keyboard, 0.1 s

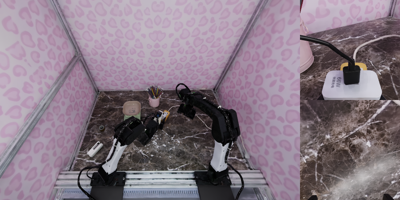R 253 787 508, 9 99 14, 85 0 -53, 71. L 83 826 522, 52 18 83, 85 0 -53, 50. Camera 885, -1 77 64, 100 1 0

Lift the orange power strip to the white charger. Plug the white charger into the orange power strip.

L> x11
